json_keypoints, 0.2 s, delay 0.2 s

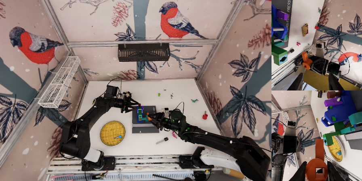R 227 -26 183, 47 83 -30, -30 -17 -94, 31. L 291 66 229, 2 -94 -35, 29 -33 90, 42. Camera -119 63 883, 64 0 -77, -2 -100 -1
{"right": {"points": [170.9, -125.1, 219.2, 235.1, -21.3, 207.1, 219.5, -30.0, 158.9]}, "left": {"points": [288.7, 178.1, 270.5, 300.1, 55.5, 256.9, 282.2, 75.7, 201.0]}}

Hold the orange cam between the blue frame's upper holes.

{"right": {"points": [213.5, -136.3, 244.1, 260.5, -25.8, 252.1, 255.5, -24.1, 232.7]}, "left": {"points": [318.9, 170.7, 308.6, 326.7, 47.3, 316.5, 316.5, 58.4, 256.2]}}
